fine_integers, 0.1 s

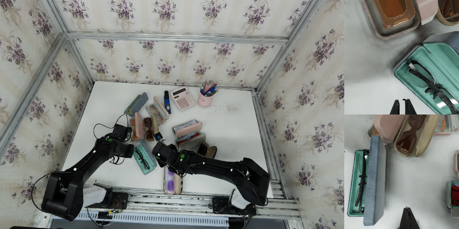R 218 49 125, 54 36 -76, 56 -83 1, 0. L 232 225 66, 26 -16 -95, -16 -98 12, 5. Camera -121 -2 995, 54 1 -84, 4 -100 1
21835,4884,12514,-26574,-8206,-9735,0,23189,22450,6625,29679,-2219,4085,513

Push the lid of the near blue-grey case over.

21386,5891,12602,-26582,-8427,-9415,0,23191,22455,6627,29679,-2216,4087,412
